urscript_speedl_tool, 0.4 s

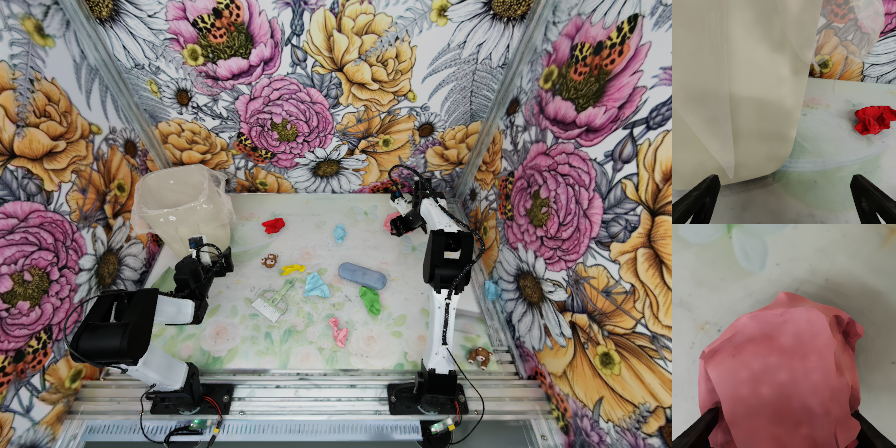R 239 831 671, -20 92 34, 86 0 51, 79. L -399 775 528, -8 26 96, 100 -4 9, 94. Camera 878, 0 77 64, 100 0 0

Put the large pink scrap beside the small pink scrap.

speedl(in_tool([-0.050, -0.270, -0.083, 0.25, -0.08, -0.64]), a=5) # right
rq_move(153) # right
speedl(in_tool([0.000, 0.000, 0.000, 0.00, 0.00, 0.00]), a=5) # left
rq_move(0) # left
